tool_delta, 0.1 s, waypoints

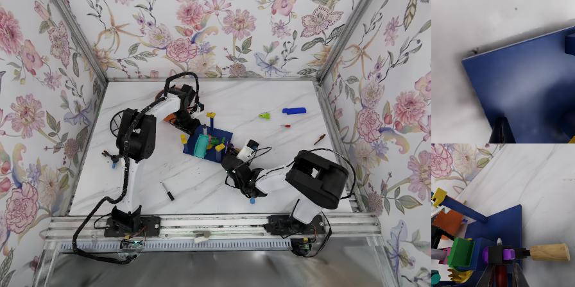R 67 834 447, -16 41 90, 74 65 -17, 18. L -104 880 561, 22 98 -4, 82 -20 -54, 0. Camera 903, 0 87 50, 100 0 0

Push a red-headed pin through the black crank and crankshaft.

R499499494500500500501 L498493529500495500500
